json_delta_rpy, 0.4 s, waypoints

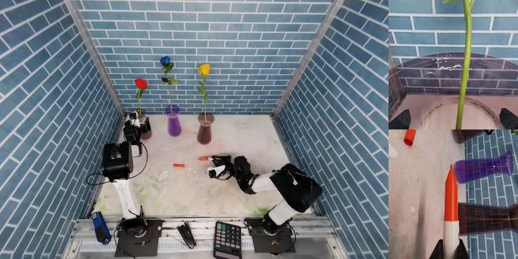R 321 -63 96, 68 67 -28, 38 1 93, 14. L 567 385 159, 100 3 -3, 3 -100 1, 92. Camera -125 65 888, 64 -2 -77, -1 -100 1

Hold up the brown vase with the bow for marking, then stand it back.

{"right": {"position": {"x": 0.0, "y": 0.1, "z": -0.1}, "grip": 0.00}, "left": {"position": {"x": 0.3, "y": -0.1, "z": 0.2}, "grip": 0.56}}
